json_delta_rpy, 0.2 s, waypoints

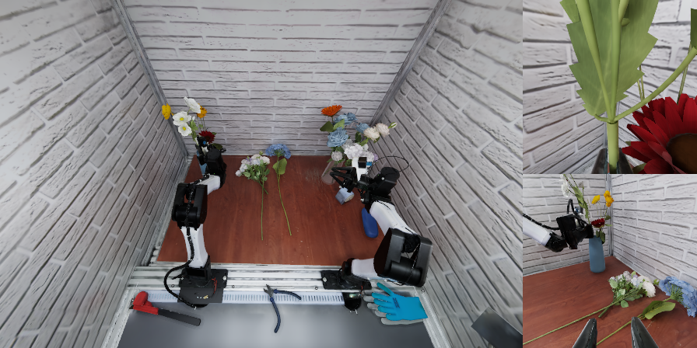R 353 -243 310, 46 89 0, 89 -46 -2, 22. L 544 387 269, 68 73 9, 72 -69 6, 5. Camera -131 64 894, 63 0 -78, 1 -100 1

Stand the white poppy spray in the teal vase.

{"right": {"position": {"x": 0.0, "y": 0.0, "z": 0.3}, "grip": 0.24}, "left": {"position": {"x": 9.0, "y": -5.4, "z": 4.3}, "rotation": {"roll": 0.4, "pitch": 4.0, "yaw": -15.5}, "grip": 0.00}}
